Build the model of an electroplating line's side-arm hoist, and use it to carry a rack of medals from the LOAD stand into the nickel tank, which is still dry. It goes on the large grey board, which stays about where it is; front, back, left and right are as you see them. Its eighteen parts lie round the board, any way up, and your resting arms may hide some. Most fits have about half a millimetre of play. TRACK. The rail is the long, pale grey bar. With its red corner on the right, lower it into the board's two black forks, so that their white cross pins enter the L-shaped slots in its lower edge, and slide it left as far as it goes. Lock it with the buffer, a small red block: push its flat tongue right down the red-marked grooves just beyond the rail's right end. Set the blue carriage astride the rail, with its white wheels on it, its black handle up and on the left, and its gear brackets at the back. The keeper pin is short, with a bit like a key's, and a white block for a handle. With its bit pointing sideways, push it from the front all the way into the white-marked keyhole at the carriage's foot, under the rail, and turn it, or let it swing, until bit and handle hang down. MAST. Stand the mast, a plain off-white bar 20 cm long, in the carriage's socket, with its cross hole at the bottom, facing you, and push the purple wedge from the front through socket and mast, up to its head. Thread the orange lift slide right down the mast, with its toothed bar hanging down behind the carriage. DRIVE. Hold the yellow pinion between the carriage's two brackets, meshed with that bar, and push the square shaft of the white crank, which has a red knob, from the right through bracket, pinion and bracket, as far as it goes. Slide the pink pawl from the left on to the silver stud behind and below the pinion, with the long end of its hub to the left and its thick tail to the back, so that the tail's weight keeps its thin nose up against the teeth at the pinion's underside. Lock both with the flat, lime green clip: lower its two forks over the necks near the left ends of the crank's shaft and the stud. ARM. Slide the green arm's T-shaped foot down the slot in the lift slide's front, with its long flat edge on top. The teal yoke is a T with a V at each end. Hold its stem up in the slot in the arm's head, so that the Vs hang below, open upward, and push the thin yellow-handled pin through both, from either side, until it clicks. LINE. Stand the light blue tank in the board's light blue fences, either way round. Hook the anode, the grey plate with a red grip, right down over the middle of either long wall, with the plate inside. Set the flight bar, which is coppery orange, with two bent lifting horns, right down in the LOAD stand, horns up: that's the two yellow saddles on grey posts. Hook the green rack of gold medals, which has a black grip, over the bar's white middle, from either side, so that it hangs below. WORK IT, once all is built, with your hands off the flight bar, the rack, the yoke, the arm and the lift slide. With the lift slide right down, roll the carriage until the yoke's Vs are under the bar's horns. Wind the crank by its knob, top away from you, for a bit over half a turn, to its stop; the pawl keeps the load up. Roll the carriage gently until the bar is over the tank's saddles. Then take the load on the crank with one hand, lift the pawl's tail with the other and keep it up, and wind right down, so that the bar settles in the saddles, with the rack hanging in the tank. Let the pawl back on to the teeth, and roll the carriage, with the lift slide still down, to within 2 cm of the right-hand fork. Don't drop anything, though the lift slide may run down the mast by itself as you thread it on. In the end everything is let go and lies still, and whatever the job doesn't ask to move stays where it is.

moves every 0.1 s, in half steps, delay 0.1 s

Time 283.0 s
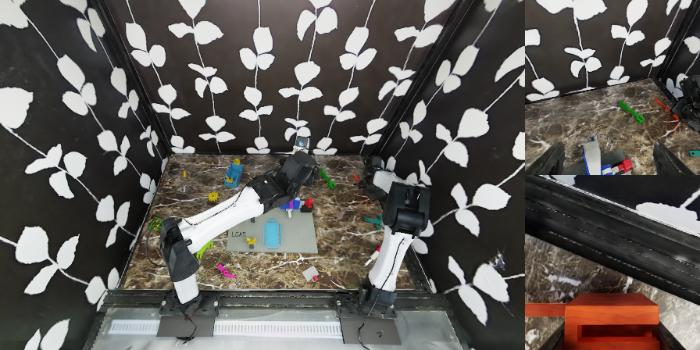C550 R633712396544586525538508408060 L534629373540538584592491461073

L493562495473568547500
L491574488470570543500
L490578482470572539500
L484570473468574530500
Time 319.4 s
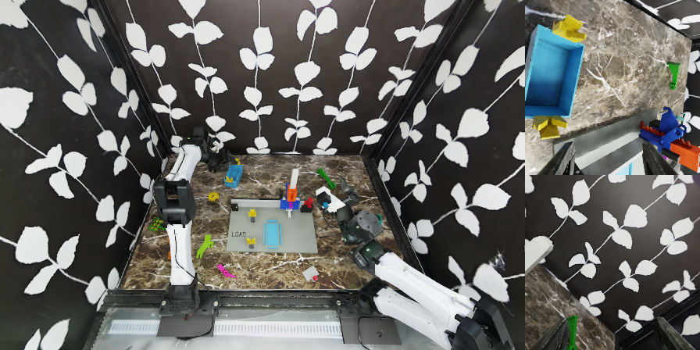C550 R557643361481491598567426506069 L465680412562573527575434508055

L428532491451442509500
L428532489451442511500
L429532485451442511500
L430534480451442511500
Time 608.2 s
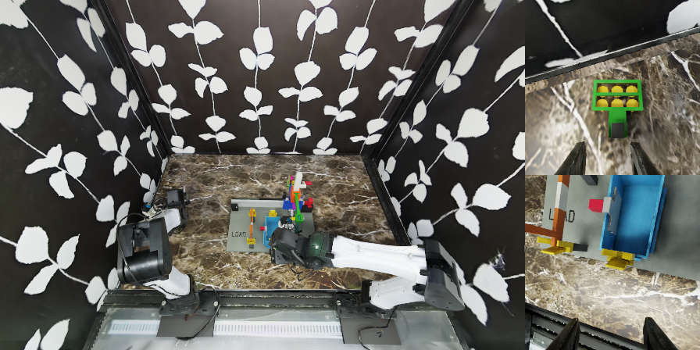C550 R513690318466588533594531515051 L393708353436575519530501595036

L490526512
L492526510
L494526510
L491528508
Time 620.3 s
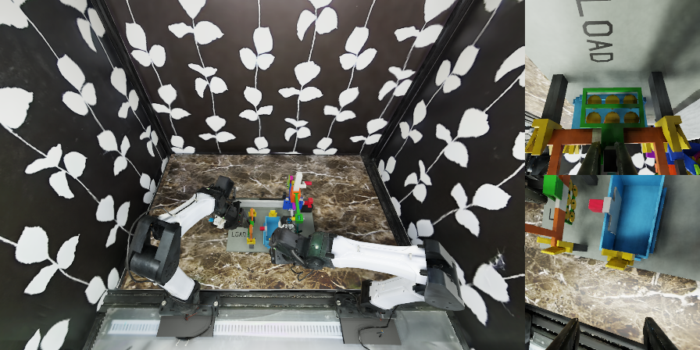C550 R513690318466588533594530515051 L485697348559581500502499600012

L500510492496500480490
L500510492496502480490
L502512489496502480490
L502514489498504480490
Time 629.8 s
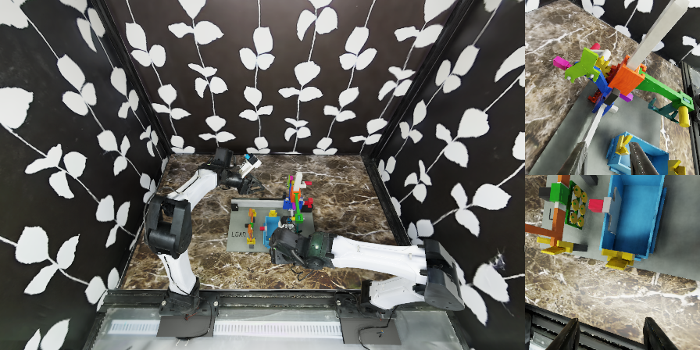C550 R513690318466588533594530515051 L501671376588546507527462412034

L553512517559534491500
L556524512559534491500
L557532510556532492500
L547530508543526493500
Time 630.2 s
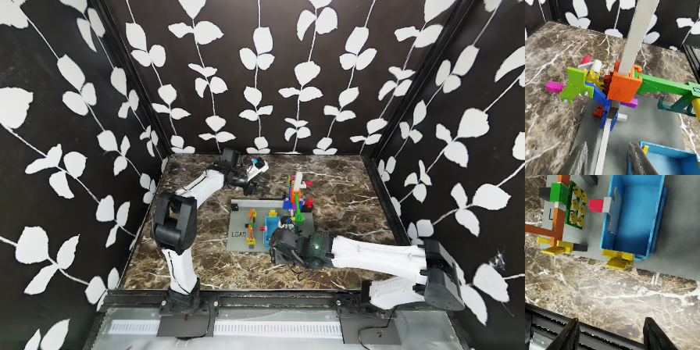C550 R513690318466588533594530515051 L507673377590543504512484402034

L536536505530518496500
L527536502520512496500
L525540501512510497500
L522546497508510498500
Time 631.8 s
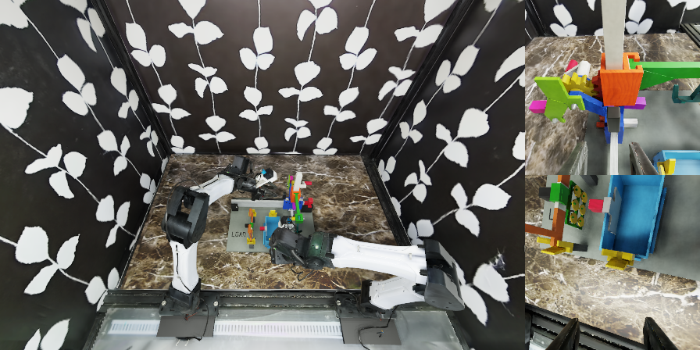C550 R513690318466588533594530515051 L515683376591541499499500400034

hold
hold
hold
hold
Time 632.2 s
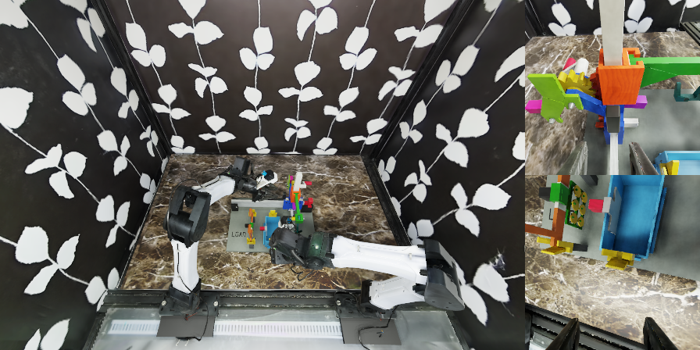C550 R513690318466588533594530515051 L515684377591541499499501400034

hold
L508504498
L516506499
L526512498
L531516500
L521516504
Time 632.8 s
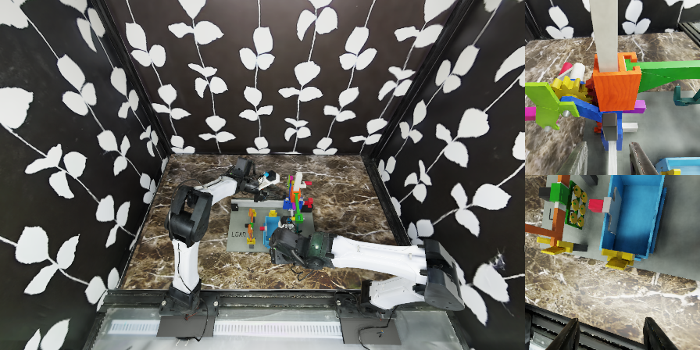C550 R513690318466588533594530515051 L518684376592540498497502400034

L516514507497494503500
L512512510498494502500
L514514509498494502500
L512514508497494505500
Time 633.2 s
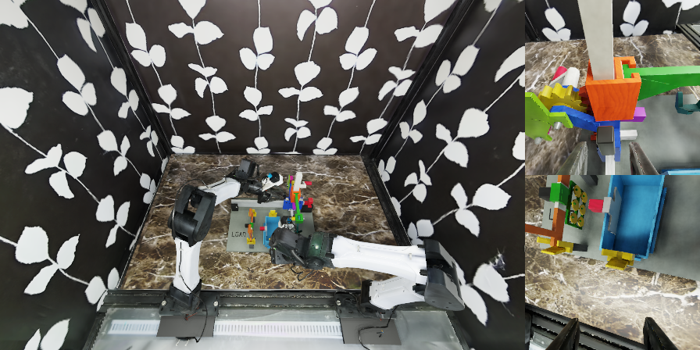C550 R513690318466588533594530515051 L522685375592539497496502400034

L512514508497492505500
L512512510497492505500
L513512512499492504500
L510514510499492504500
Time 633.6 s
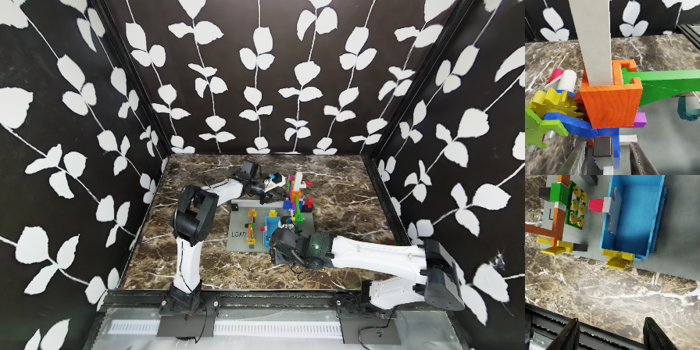C550 R513690318466588533594530515051 L524686375592539496495501400034

L506512511499492504500
L501508512499494504500
L499508513499494504500
L499508513499494504500
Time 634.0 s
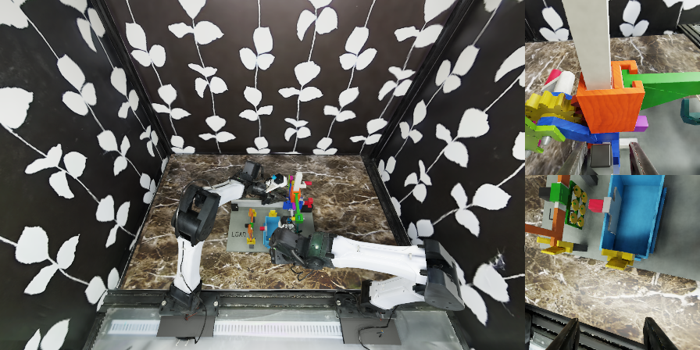C550 R513690318466588533594530515051 L525687374592539496496501400034

L498504511499494504500
L498502511498494502500
L498500509
L499498506
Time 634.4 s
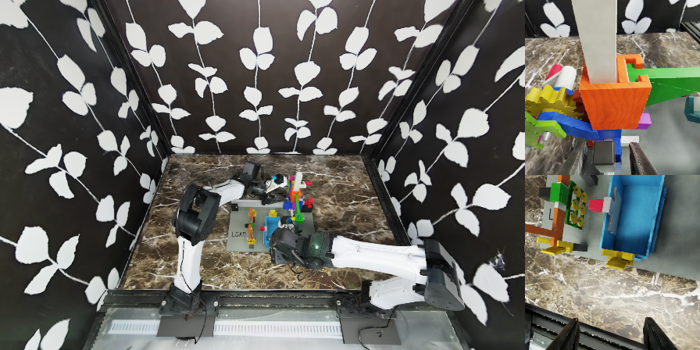C550 R513690318466588533594530515051 L525688375591541498497500400034

L501498504
L501496504
L501496504
L500496502
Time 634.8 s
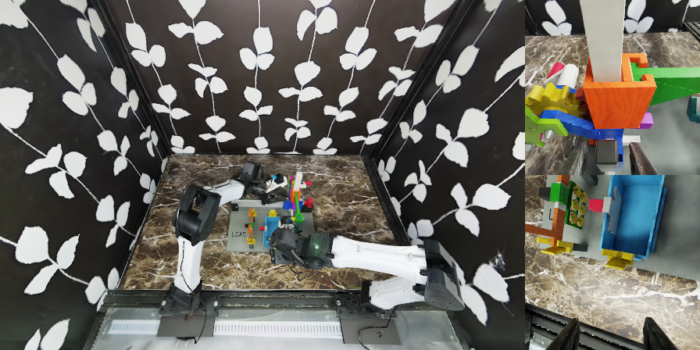C550 R513690318466588533594530515051 L525688376591541499498500400034

L502496502
L502496502
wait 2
L500498500502500500495
L500500500500500500495
L500500498500500500495
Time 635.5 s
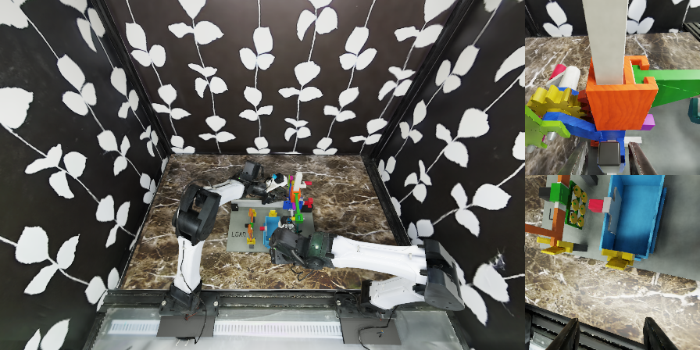C550 R513690318466588533594530515051 L525688376591541499498501400031

L500500498500500500495
L500500498500500500495
L498500498500500500495
L498500498500500500495
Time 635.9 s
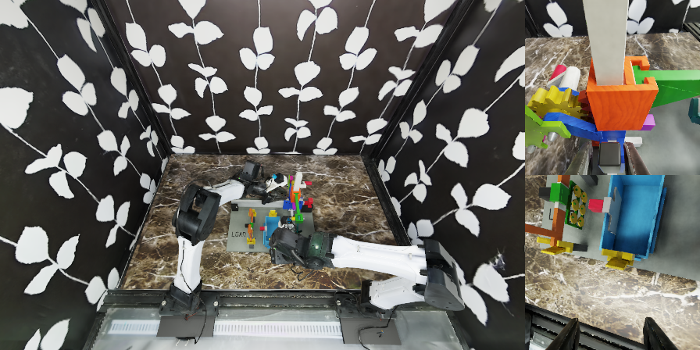C550 R513690318466588533594530515051 L525688376591540499498501400025

L500500498500500500495
L500500498500500500495
L500502498500500500495
L498502498500500500495
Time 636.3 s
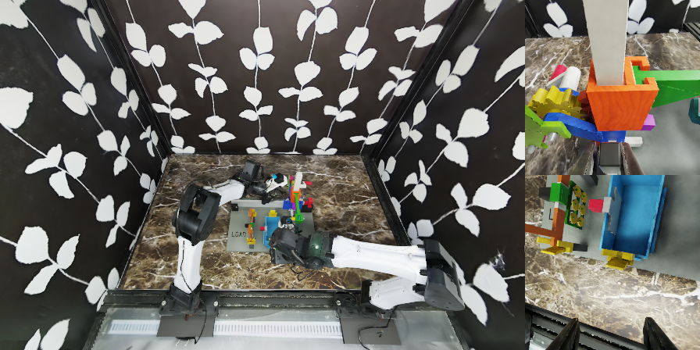C550 R513690318466588533594530515051 L525688376591540499498501400018

L500502498500500502495
L499502496498500502495
L499502496498500500495
L497502497498500500495
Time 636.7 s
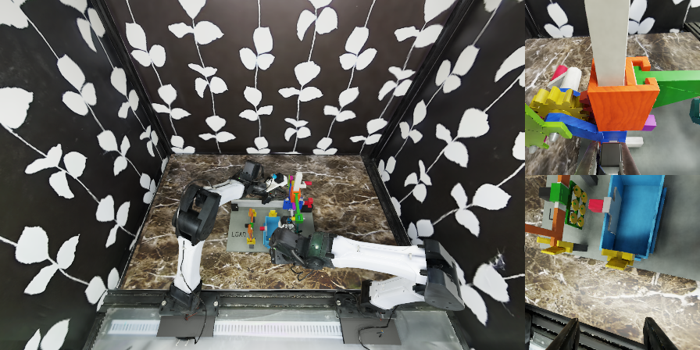C550 R513690318466588533594530515051 L525688376591540499499501400014

L498502498498500500495
L499502496498500500508
L499502496
hold
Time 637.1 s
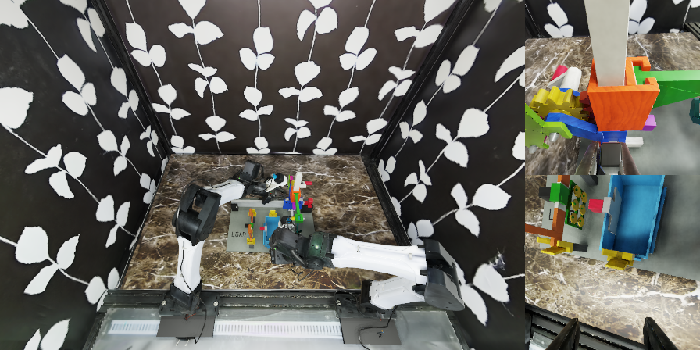C550 R513690318466588533594530515051 L525688376591540499499501400014

hold
hold
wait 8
R502498508502496502500 L483502498
R501498516503494503500 L469502499
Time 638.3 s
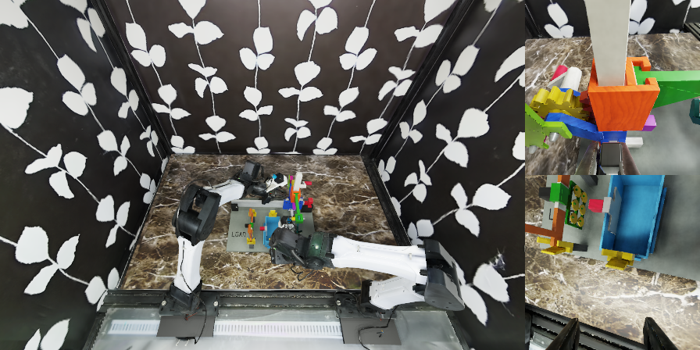C550 R513690318466588533594530515051 L525688376592540499499501400014

R499496535507484505500 L448502497
R498494547510478508500 L430500497
R497492560515468511500 L420502497
R491488563517462513500 L418502497
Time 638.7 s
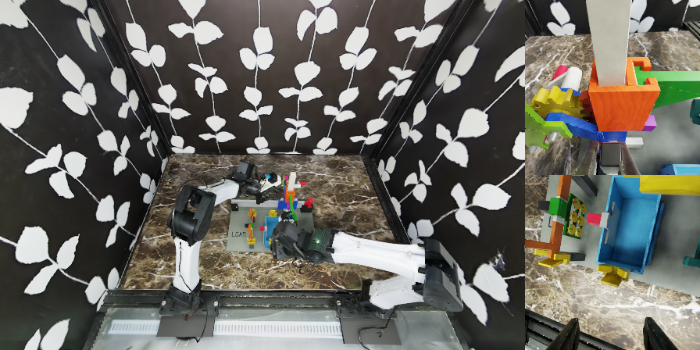C550 R514690324465587534593531519051 L518688376592540500499501400014

R486482567520456516500 L419502495
R482478567520452518500 L419502495
R479480566522450518500 L419502495
R479484566522450516500 L417502495
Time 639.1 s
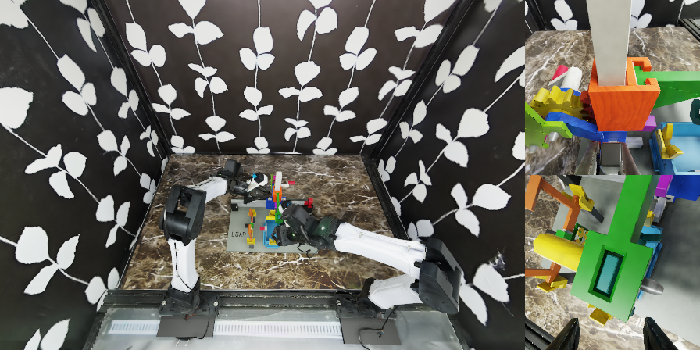C550 R516689336455583534588533534051 L505688377592540500499501400014

R477490564521450514500 L418500497
R475490565519450514500 L418500497
R472480568522448518500 L420502497
R469468572525448521500 L424502498
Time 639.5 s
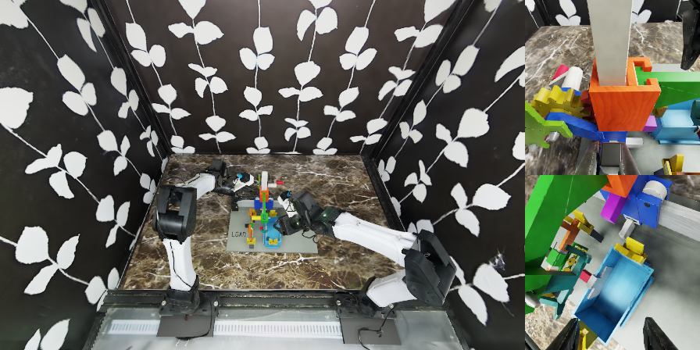C550 R517691347447579530579534551051 L491688377591540501500501400014

R469464574527448523500 L436502497
R471464572527450523500 L448500497500504500500
R472468569525450523500 L469500497
R474470567525450521500 L485500497
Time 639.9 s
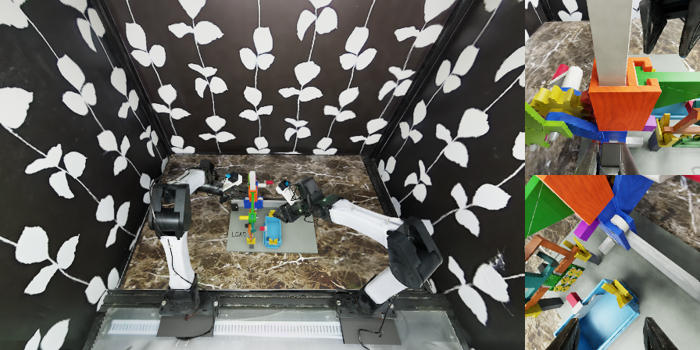C550 R516689359437573526566534567051 L481688377591541501500501400014

R476470567525450521500 L495500497
R477472566525450521500
R481474561523450520500
R484480557520450518500
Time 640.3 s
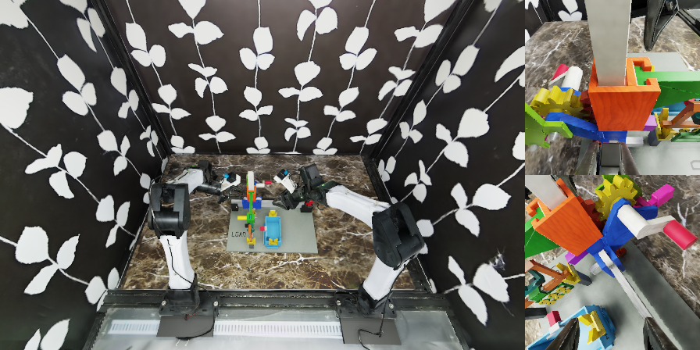C550 R514687373427565521550530581051 L480688377591541500500502400014

R487482554518450519500
R490486549516450519500
R493488544514454517500
R493490534512458516500
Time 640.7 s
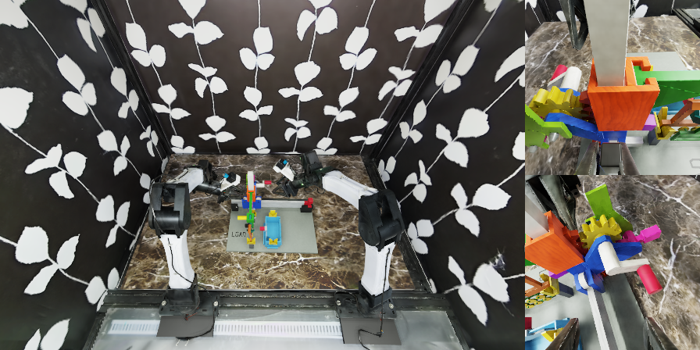C550 R513684386420559513532523592051 L480688377591541500499502400014

R494492520509462514500
R494494510505468513500
R495496505503472512500
R497498505501476512500
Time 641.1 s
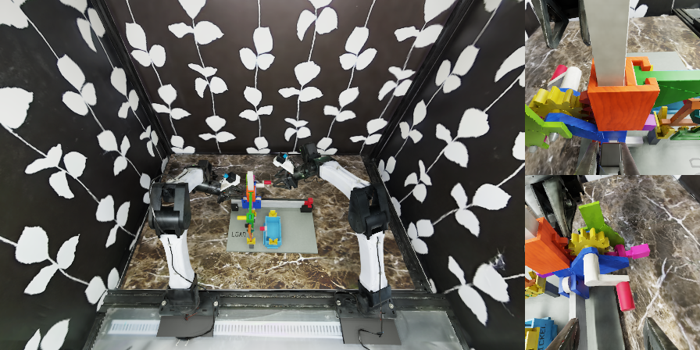C550 R512683393417555505517516597051 L479688377591541500499502400014

R498498502498480511500
R499500496496484511500
R499500496496484509500
R498498500496484511500
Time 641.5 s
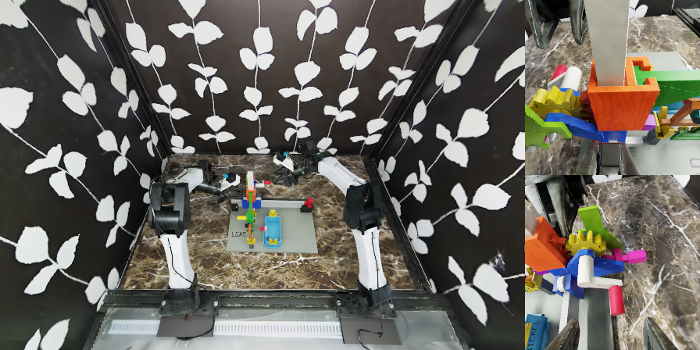C550 R512683396416554501510514599051 L479688377591541500499502400014

R497498505498484511500
R500502500496486509500
R500504492493490508500
R499502488491492508500
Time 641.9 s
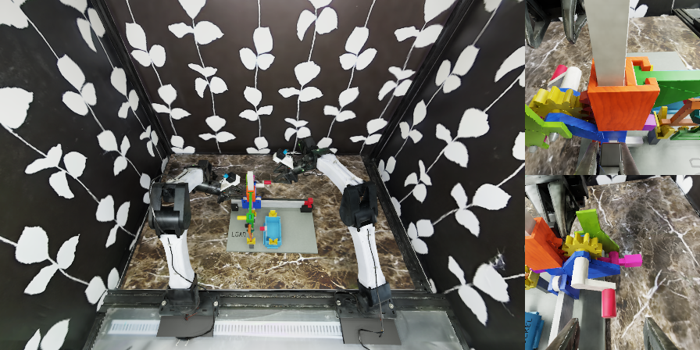C550 R512682398415553499505511599051 L479688377591541500499502400014

R499502488491494508500
R498500490492494510500
R498500492494494510500
R499500494493496508500
